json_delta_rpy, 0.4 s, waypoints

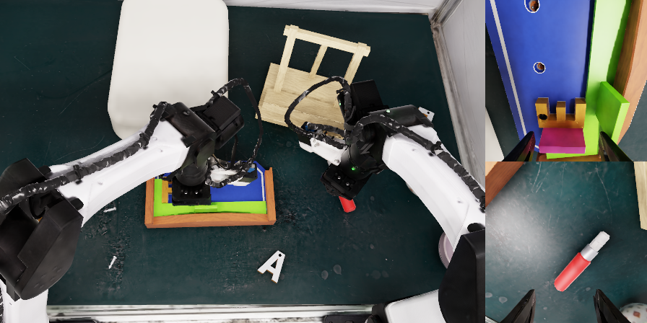R 279 -246 88, 5 1 -100, 77 -63 3, 58. L 273 38 64, 1 -1 -100, -100 -2 -1, 63. Camera -5 5 860, 38 -7 -92, -3 -100 7

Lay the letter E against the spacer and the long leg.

{"right": {"position": {"x": 0.0, "y": 0.3, "z": -0.2}, "grip": 0.60}, "left": {"position": {"x": 5.3, "y": 11.5, "z": 15.9}, "rotation": {"roll": -2.4, "pitch": -2.3, "yaw": 0.0}, "grip": 0.72}}
